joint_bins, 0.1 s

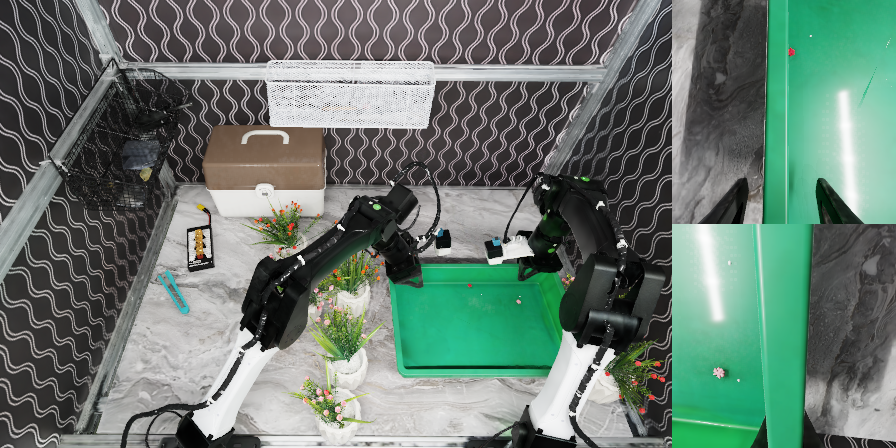R joints -12 116 106 -86 -4 -102, 353 -367 130, -12 10 -99, 99 0 -12, 11. L joints -43 138 131 -62 30 40, 349 -124 131, -10 -58 -81, -99 0 12, 51. Camera -129 61 894, 63 0 -77, 1 -100 1

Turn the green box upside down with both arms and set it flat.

128 128 128 128 128 128 0 128 128 129 127 127 128 128
